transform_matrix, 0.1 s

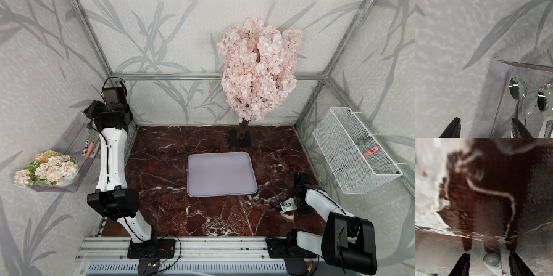R 172 -399 14, 3 -34 -94, 100 10 -1, 38. L 398 510 434, 34 89 -28, 25 -38 -89, 51. Camera -101 56 890, 64 0 -77, 0 -100 -1
right matrix: -0.095 0.995 0.029 0.172 0.935 0.099 -0.342 -0.399 -0.343 -0.006 -0.939 0.014; gripper: 0.038
left matrix: 0.904 0.252 0.345 0.398 -0.235 -0.381 0.894 0.510 0.357 -0.890 -0.285 0.434; gripper: 0.051

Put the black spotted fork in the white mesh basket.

right matrix: -0.090 0.996 0.025 0.172 0.937 0.093 -0.338 -0.398 -0.339 -0.007 -0.941 0.008; gripper: 0.034
left matrix: 0.897 0.276 0.344 0.400 -0.231 -0.372 0.899 0.506 0.376 -0.886 -0.270 0.440; gripper: 0.052
